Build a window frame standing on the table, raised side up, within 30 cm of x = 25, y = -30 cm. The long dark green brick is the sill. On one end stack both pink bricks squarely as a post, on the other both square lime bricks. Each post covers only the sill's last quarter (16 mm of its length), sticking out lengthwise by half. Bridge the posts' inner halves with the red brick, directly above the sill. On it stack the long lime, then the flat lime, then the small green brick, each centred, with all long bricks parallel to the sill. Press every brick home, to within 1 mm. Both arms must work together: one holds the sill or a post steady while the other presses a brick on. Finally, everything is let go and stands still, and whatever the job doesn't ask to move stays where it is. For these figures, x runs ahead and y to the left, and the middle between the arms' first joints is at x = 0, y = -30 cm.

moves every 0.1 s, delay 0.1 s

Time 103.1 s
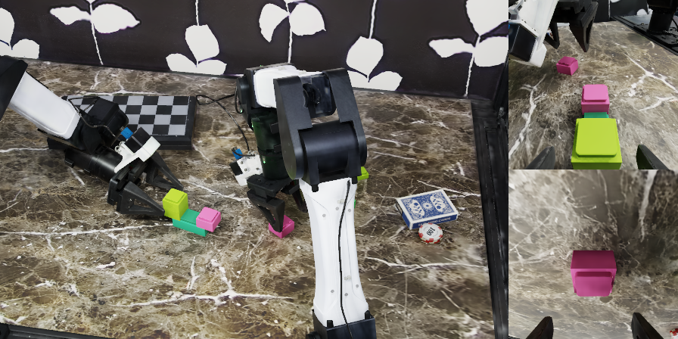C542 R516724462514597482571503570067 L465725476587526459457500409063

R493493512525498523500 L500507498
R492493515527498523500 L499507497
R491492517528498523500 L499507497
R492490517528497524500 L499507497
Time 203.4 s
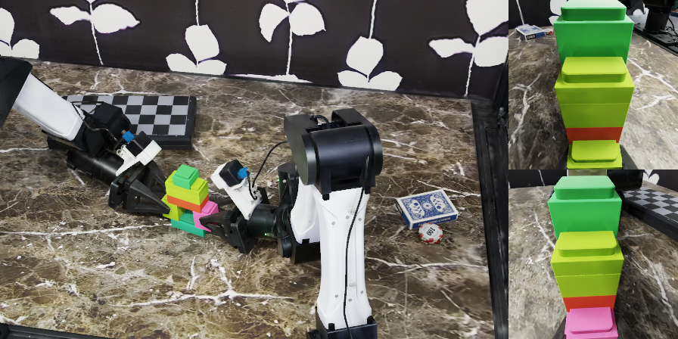C542 R479725467413527542544501590031 L465726474586526457455499411031

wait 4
R501501499 L499501501
R502503498499500500490 L497502502500500501490
R503503498 L496502504
R504504498498501500490 L496503504500499501490
R504505498 L496503505
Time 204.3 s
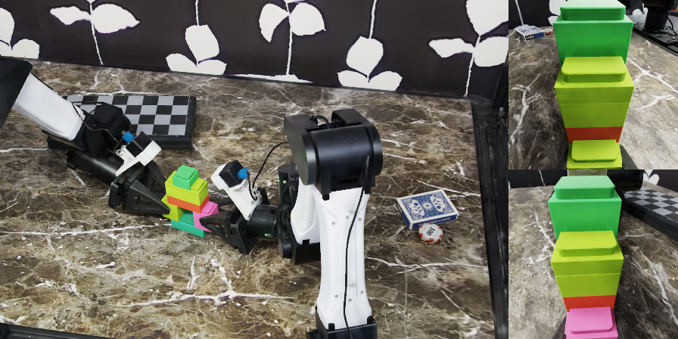C542 R479725467413527542544501590031 L465726474586526456455499411031

R504505498 L496503506
R504505498497501499490 L496503506
R503505498497500499490 L496503506
R503505498497500499490 L496503506
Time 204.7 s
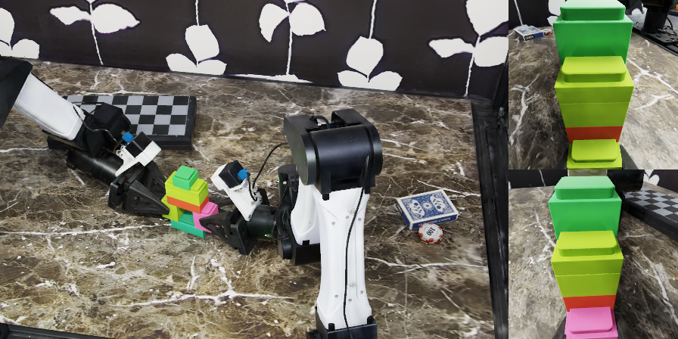C542 R479725467413526542544500590031 L465726474586526456455500411031

R503505498497501499490 L496503506
R503505498497501499490 L496503506
R503505498497501499490 L497503506
R503505498 L497503505
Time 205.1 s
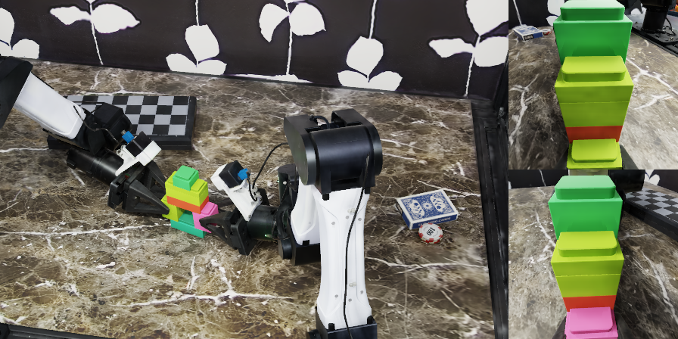C542 R479725467413526542544501590031 L465726474586526455454499411031

R503505498 L497503505
R503504499 L497503505
R503504499 L497502505
R503504499 L497502505
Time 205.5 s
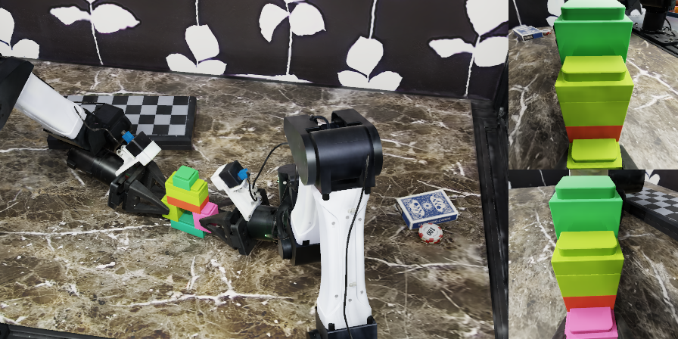C542 R479725467413527542544501590031 L465726474586525455454499411031

R503504499 L497502504
R503504499 L497502505
R503504499 L497502504
R503504499 L497502504
R503504499 L497502505
R503504499 L497502504
R503504499 L497502504
R504504498 L496503505500497502490
R505505498 L495503506500497502490
R505505498 L495503507501497502490
R505506498497501500490 L494503507501497502490
R505506498497501499490 L494503507501497502490
R506506497497501499490 L494503508501497502490
R506506497497501499490 L494503508501497502490
R506506498497501499490 L494503508501497502490
R506506498497501500490 L494503508500497502490
R505506498497501500490 L494503508501497502490
R505506498497501500490 L494503508501497502490
R505506498497501500490 L494503508501497502490
R506506498497501499490 L494503507501497502490
R506506498497501499490 L494503508501497502490
R505506498497501500490 L494503508501497502490
R505506498497501500490 L494503508501497502490
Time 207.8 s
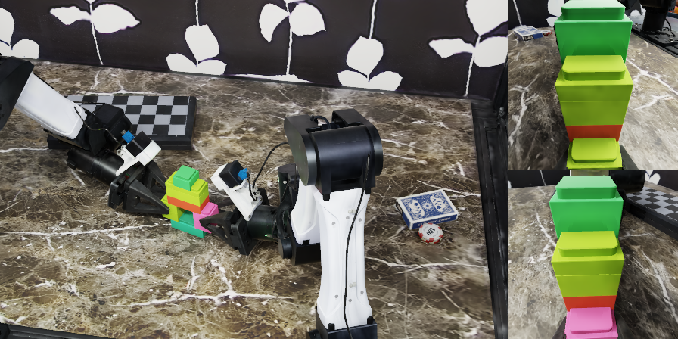C542 R479725467413527542544501590031 L465726474586525455454499411031

R505506498497501500490 L494503508501497502490
R505506498497501500490 L494503508501497502490
R505506498497501500490 L494503508501497502490
R505506498497501500490 L494503508501497502490
R505506498497501500490 L494503508501497502490
R506507497497501499490 L493503508501496502490
R507507497497502499490 L492503509501496502490
R507507497496502499490 L491504510501496502490
R508508497496502499490 L491504510501496503490
R508508497496502499490 L491504511501496503490
R508509496496502499490 L490504511501495503490
R508509496496502499490 L490504511501495503490
R508509497496502499490 L490504511501495503490
R508508497496502499490 L490504511501495503490
R508508497496502499490 L490504511501495503490
R508509497496502499490 L490504511501495503490
R508509497496502499490 L490504511501495503490
R508509497496502499490 L490504511501495503490
R508509496496502499490 L490504511501495503490
R508509496496502499490 L490504511501495503490
R508509497496502499490 L490504511501495503490
R508508497496502499490 L490504511501495503490
R508508497496502499490 L490504511501495503490
R508509497496502499490 L490504511501496503490
R508509497496502499490 L490504511501496503490
R508509497496502499490 L490504511501495503490
R508509497496502499490 L490504511500495503490
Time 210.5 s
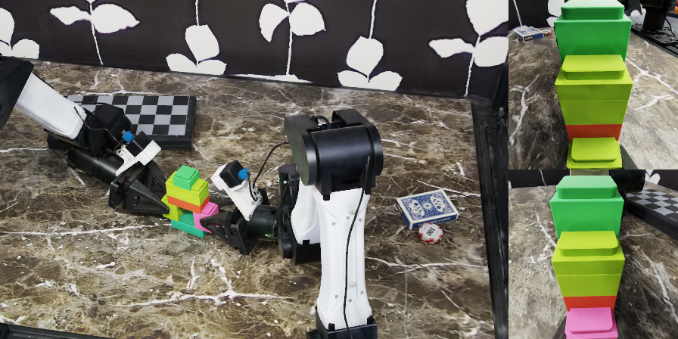C542 R479725467413527542544501590031 L465726474586525455454499411031

R508509497496502499490 L490504511501495503490
R508509496496502499490 L490504511501495503490
R508509496496502499490 L490504511501495503490
R508509497496502499490 L490504511501495503490
R508508497496502499490 L490504511501495503490
R508508497496502499490 L490504511501495503490
R508509497496502499490 L490504511501495503490
R508509497496502499490 L490504511501495503490
R508509497496502499490 L490504511501495503490
R508509496496502499490 L490504511501495503490
R508509496496502499490 L490504511501495503490
R508509497496502499490 L490504511501496503490
R508508497496502499490 L490504511501495503490
R508508497496502499490 L490504511500495503490
R508509497496502499490 L490504511500495503490
R508509497496502499490 L490504511501496503490
R508509497496502499490 L490504511501495503490
R508509497496502499490 L490504511500495503490
R508509497496502499490 L490504511500495503490
R508509496496502499490 L490504511501495503490
R508509496496502499490 L490504511501496503490
R508509497496502499490 L490504511501495503490
R508508497496502499490 L490504511500495503490
R508509497496502499490 L490504511500495503490
R508509497496502499490 L490504511501495503490
R508509497496502499490 L490504511501495503490
R508509497496502499490 L490504511501495503490
R508509497496502499490 L490504511501496503490
R508509497496502499490 L490504511501496503490
R508509496496502499490 L490504511500495503490
R508509497496502499490 L490504511501495503490
R508509497496502499490 L490505511500495503490
